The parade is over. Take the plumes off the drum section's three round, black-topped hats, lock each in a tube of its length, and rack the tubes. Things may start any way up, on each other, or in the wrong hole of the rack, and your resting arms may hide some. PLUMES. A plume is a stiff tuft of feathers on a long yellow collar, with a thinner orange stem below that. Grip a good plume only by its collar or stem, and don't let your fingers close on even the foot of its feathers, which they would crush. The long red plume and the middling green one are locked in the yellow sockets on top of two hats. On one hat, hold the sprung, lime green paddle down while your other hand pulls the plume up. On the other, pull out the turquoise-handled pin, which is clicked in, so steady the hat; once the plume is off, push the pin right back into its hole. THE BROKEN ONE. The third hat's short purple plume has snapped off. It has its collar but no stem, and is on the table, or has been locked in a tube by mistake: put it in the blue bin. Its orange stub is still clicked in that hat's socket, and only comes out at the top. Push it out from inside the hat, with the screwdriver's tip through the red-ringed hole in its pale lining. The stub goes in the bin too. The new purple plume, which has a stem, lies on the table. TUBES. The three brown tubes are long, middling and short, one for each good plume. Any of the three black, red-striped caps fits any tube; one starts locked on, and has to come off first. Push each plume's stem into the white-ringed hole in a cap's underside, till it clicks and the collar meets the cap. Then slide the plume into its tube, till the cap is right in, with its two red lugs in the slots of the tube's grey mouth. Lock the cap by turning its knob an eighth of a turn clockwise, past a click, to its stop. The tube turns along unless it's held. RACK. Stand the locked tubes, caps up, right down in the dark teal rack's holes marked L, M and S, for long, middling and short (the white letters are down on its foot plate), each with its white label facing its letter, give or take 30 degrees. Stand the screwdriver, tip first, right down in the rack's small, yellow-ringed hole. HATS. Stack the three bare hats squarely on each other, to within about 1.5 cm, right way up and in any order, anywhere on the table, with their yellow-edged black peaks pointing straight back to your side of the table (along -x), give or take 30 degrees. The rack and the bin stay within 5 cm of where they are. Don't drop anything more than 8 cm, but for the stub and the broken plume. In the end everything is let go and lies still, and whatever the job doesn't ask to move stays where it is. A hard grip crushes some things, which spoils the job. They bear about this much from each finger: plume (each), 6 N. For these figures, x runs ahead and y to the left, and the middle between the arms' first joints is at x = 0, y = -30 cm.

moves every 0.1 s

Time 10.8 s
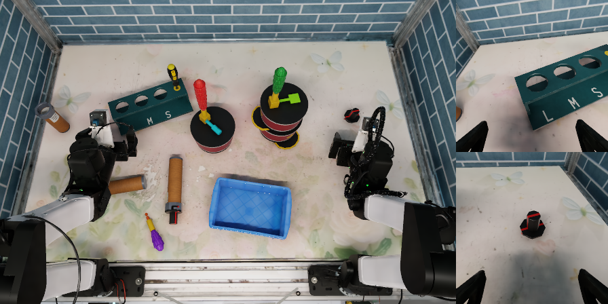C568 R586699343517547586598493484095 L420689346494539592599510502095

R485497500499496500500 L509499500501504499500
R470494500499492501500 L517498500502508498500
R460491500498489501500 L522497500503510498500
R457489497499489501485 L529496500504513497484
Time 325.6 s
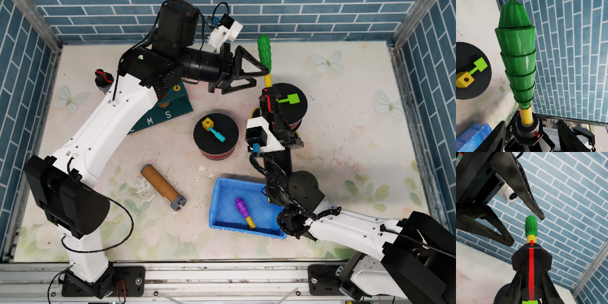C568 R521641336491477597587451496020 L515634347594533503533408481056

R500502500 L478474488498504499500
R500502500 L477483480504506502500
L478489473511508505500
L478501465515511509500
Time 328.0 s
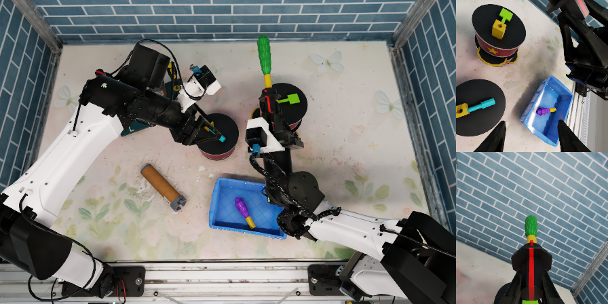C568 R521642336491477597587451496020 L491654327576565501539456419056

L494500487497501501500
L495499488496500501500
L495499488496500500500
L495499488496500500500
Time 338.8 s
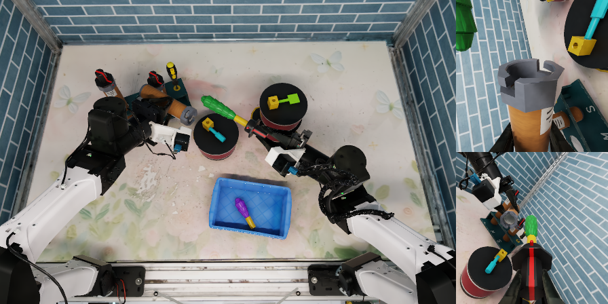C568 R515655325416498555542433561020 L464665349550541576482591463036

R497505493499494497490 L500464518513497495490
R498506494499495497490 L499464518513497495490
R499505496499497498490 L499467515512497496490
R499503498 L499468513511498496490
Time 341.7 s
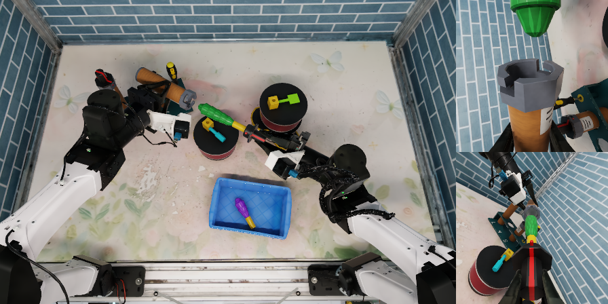C568 R514656324414501551537432564020 L464656354549530582487596474036

R493500500501501503490 L506501496
R492500502501501503490 L505502496
R492502504 L507502494
R494503505 L506502495
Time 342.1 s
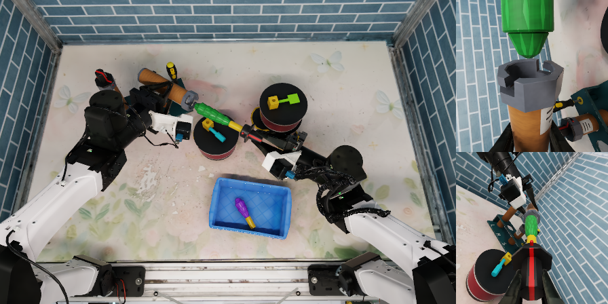C568 R512656324413499550537432563020 L465656353550530581486595474036

R495502505 L504501496
R497500504 L501499497
R497499504 L500499497
R497499503 L500499498
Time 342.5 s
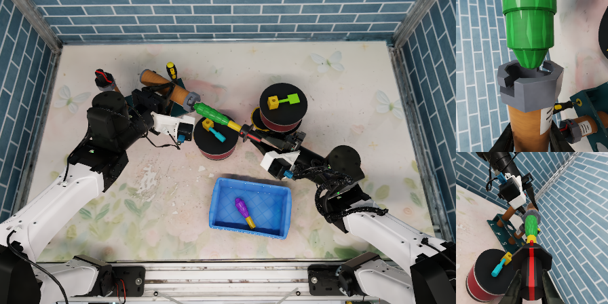C568 R512656324414499550538432563020 L466657353551530581486595473036

R497499503 L500499498
R498499503 L500499498
R499498503 L500499498
R500497502 L500499498
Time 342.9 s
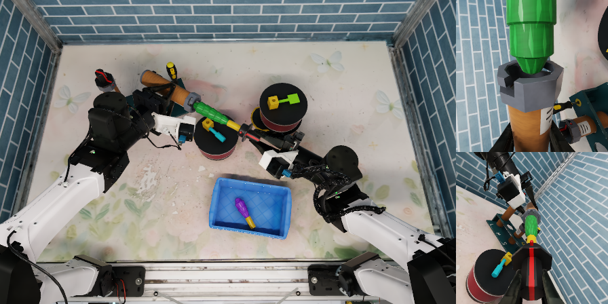C568 R511657325414499551539433563020 L466657353550530581486595473036

R499497501 L499498498
R499497500 L499498499
R499498500
hold
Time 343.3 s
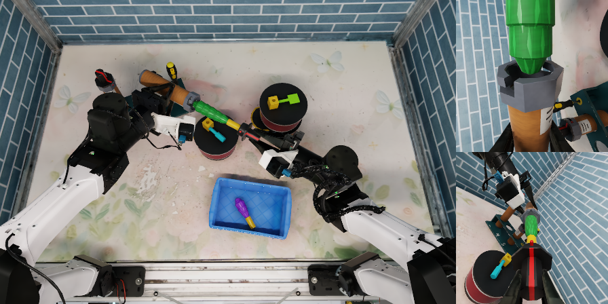C568 R511656325414498551539433563020 L466656352549530582487595473036

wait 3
R499501501 L501501499
R499501502500499500490 L502501499
R496501503 L504501497
R494500503 L506500496
R493500503 L507500496
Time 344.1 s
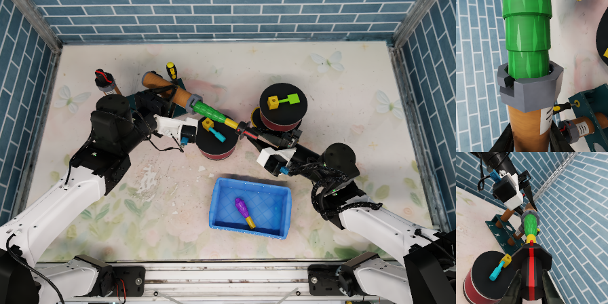C568 R510657326414498551539433563020 L468657351550531581486595473036

R494499503 L505498497
R495500504 L504498497
R494500504 L504498497
R493500505 L505498496
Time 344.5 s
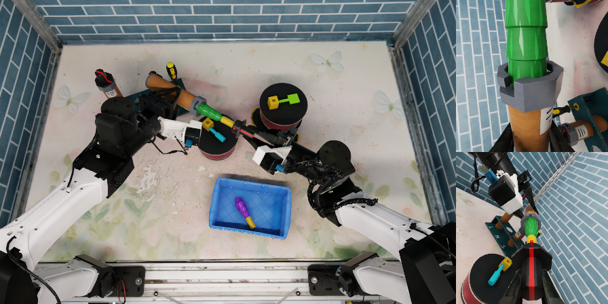C568 R508657327413498550538433564020 L470657350550530581486595473036

R494500504 L504498497
R495499504 L504498497
R495499504 L504498497
R493500505 L505499497
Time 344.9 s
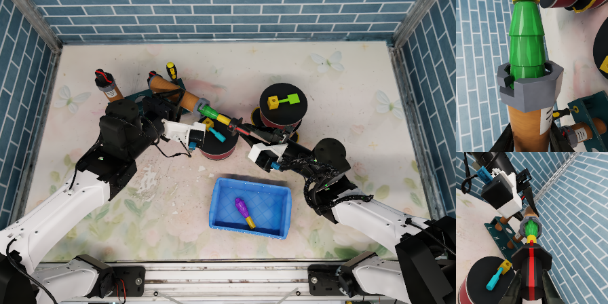C568 R505656328414498550538433564020 L472656349550530581486595473036

R494500504 L504499497
R494500504 L504499498
R494499504 L504498497
R493499505 L505498497
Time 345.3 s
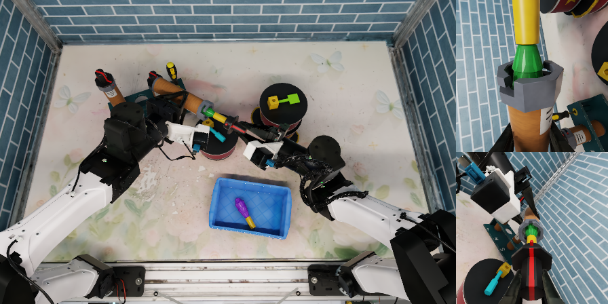C568 R503657329414498550538433564020 L474657347550530581486595473036

R494499504 L504498497
R495499504500501499490 L504499497
R494500504 L505499497
R493500504 L506499496
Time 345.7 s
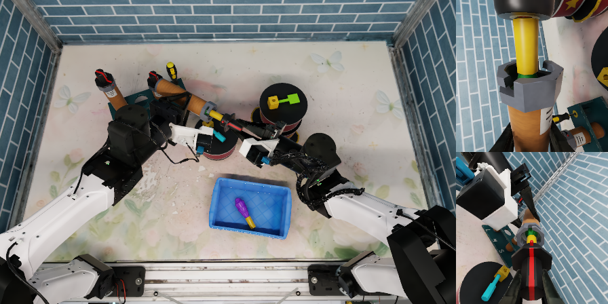C568 R501656331414498551539433564020 L476656346550530581486595473036

R493501504 L505500497
R496501503 L502500499
R499501501
hold
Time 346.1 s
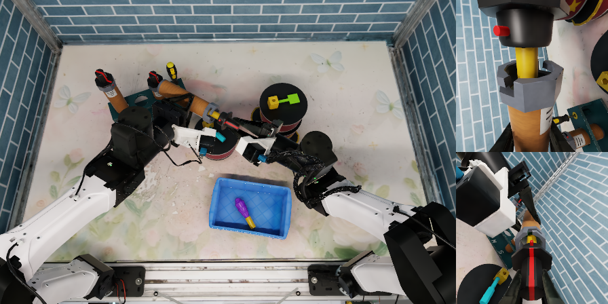C568 R500656331414498551539433564020 L477656345549530582486595473036

hold
R497502502499501498490
R494502503
R492502504
R493503504
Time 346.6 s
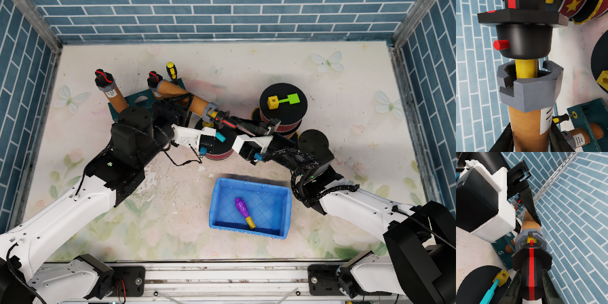C568 R498656332414499551539434564020 L477656346549530582486595473036

R496503502
R498503501
R499503500
R500503500
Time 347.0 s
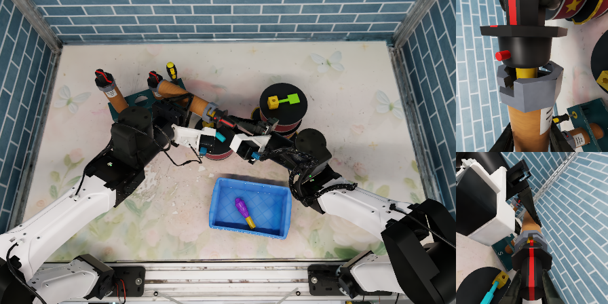C568 R497656333414499552539433564020 L477656346549530582486595473036

R500503501
R500503500
R500503500
R500503500
R500503500
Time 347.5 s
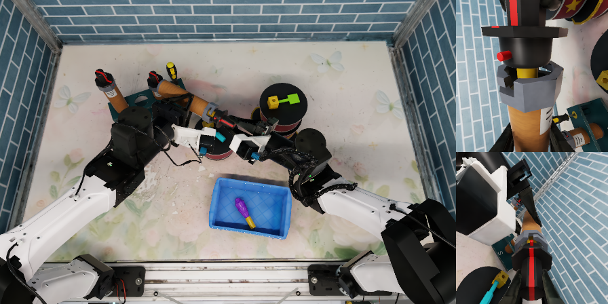C568 R497656333414500552539433563020 L477656346549530582486595473036

R500502500
hold
hold
L503500498
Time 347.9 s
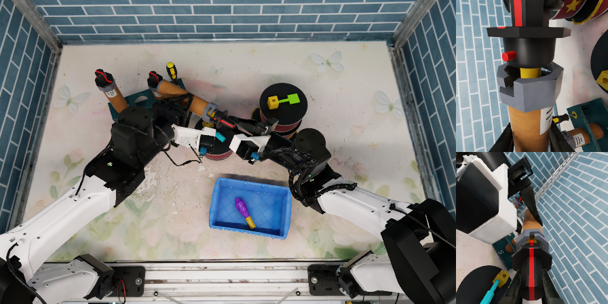C568 R497656333414500552538433564020 L477656345549530582486595473036

L505500497
L505500497
L504500497500498500490
L504500497
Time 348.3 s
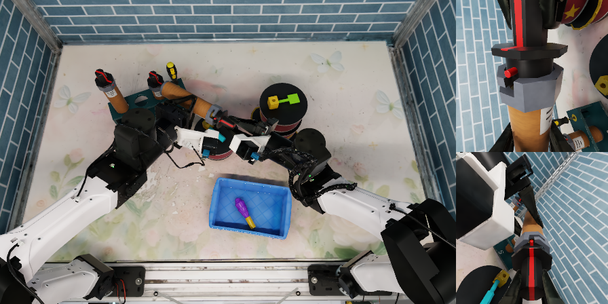C568 R497656333414500552538433564020 L480656344550530581486595473036

L503500498
L502500498
L502500498
L502500499
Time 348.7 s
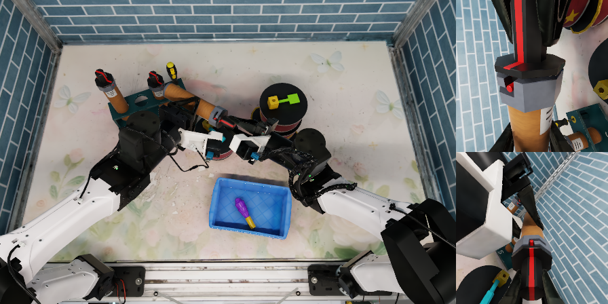C568 R497656333414500552538433564020 L481656343549530582486595473036

L503500498
L504500497
L504500497
L504500498
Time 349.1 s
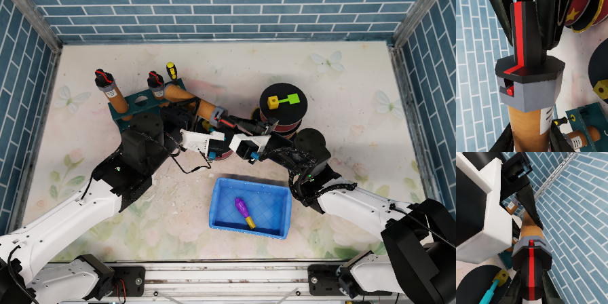C568 R498657333415501552539433564020 L481656343547530583486595473036

L504500498
L502500499
L499500500
L500500500
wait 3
R500500500491500505490
R500500500482500511490
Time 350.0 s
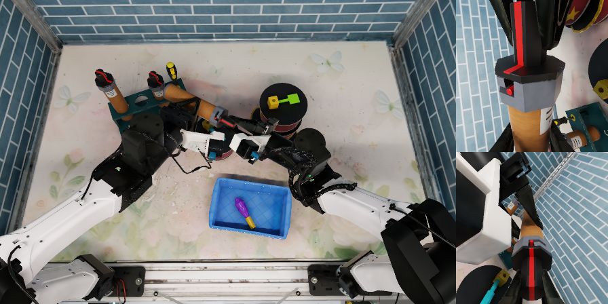C568 R498657333415501552540436566020 L481656343547530583486595473036

R500500500473500516490 L502500499
R500499500469500519490 L502500499
R500499500466500520490
R500499500465500521490
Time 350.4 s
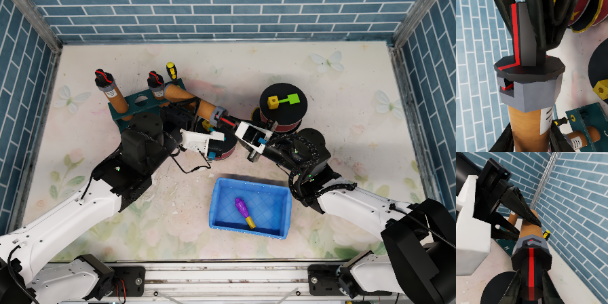C568 R497657333415501552548463580020 L481656343548530582486595473036

R500499500465500521490
R500498500465500522490
R500498500464500522490
R500498500464500522490
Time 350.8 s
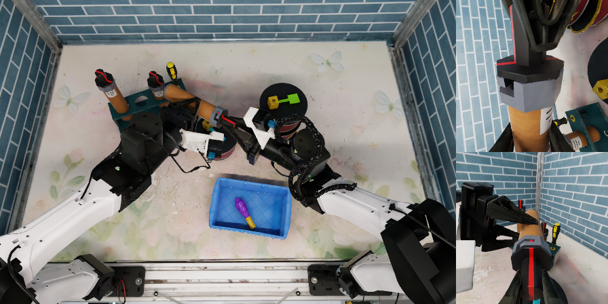C568 R497657332414501552552500586020 L481656343548531582486595473036

R501498501474500516490
R501498501484501511490
R502496502486501510490 L500496501
R502496502487501509490 L501495501
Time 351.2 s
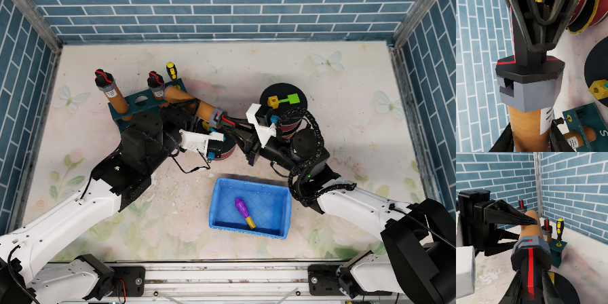C568 R497658332414502551551509585020 L481657343548532582486595471036

R502496502488501509490 L501495501
R502496502489501509490 L501495501
R502496502489501508490 L501495501
R502496502490501508490 L501495501
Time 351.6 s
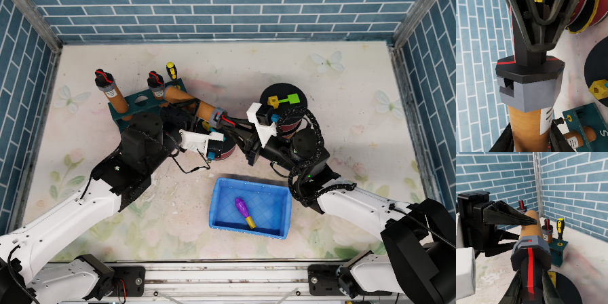C568 R497658332414502551551512585020 L481657343548532582486595471036

R501496501491501507490 L501495501
R501496501492501506490 L501495501
R501496501494501505490 L501496501
R502496502495501504490 L500496501
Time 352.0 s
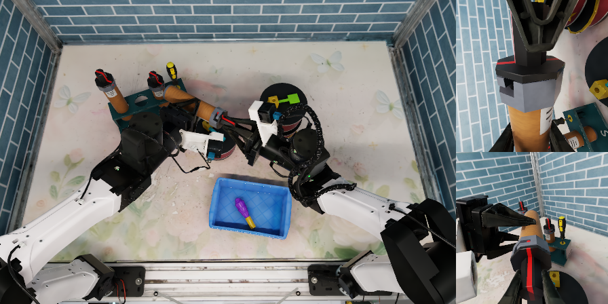C568 R497657332414502551550519584021 L481657343548532582486595471036

R501497501497501503490 L500496501
R501497501 L500497501
R500498500 L500498501
hold
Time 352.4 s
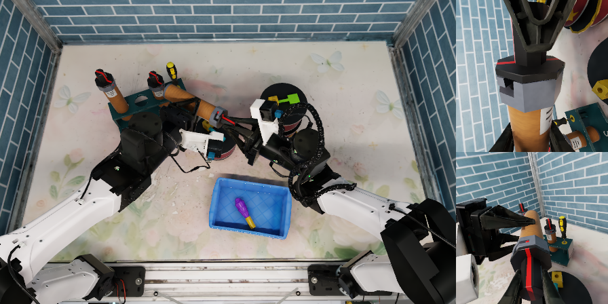C568 R497657332414501551550524583021 L481656343548531582486595473036

hold
hold
hold
hold
L500500500499500499514
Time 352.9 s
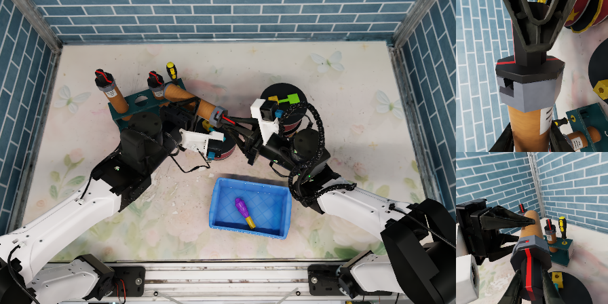C568 R497657332414501552550525583021 L481656343548530582486595474038

L500500500499500499514
R500500500503500498490 L499502500499500500510
R499500498506499496490 L498507499497499501500
R499500497507498495490 L498508499496499501500
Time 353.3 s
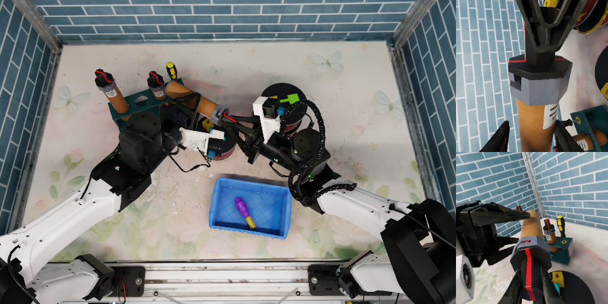C568 R498657333415500553551529581021 L482654343549527583487596476049

R499500497507498495490 L498508499496499501500
R499501498506498496490 L498508499496499501500
R498502498504498497490 L498507499497499501500
R498502498483498509490 L498506499497499501500
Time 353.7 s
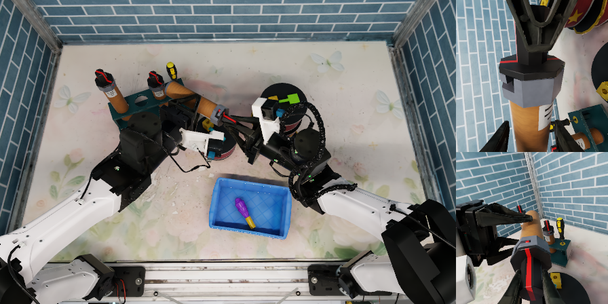C568 R497656333415500553551525582021 L482655343549529582487596474049

R498502498463498522490 L499504499
R499502499445498532490 L499503500
R500501500436499538490
R500501500451499529490
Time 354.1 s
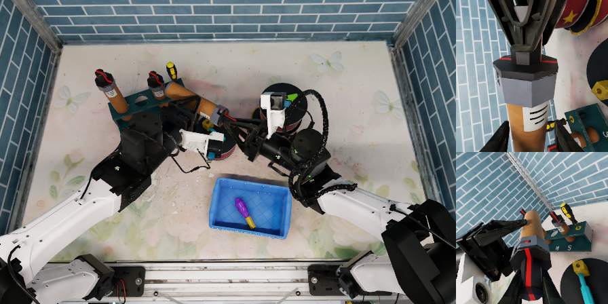C568 R497657333415501553538569561021 L481657343549531582486595472049

R500501500468499519490
R500500500483500510490
R500500500490500506490
R500500500494500504490 L500499500501500501493
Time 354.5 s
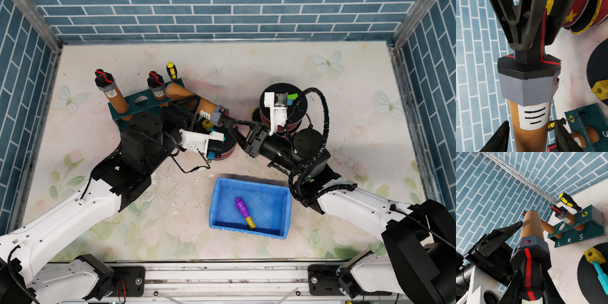C568 R497657333415501552530584546021 L481657343548531582486595472048

R500500501496500503490 L500499500501500500493
L500499500501500500486
L500499500501500500486
L500499500501500500486
